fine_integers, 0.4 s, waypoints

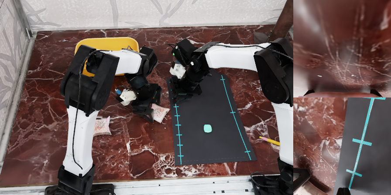R 326 -10 25, 1 34 -94, 18 -92 -33, 1. L 288 72 14, -15 -34 -93, 92 -40 0, 64. Camera -315 130 883, 61 -3 -79, -5 -100 0
32633,-982,2453,-27844,-2552,-544,104,28839,7210,1433,24203,15926,-4702,6351

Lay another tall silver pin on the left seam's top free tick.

32318,-1301,2177,-27912,-2528,-258,0,28843,7111,1419,24263,15949,-4777,4189
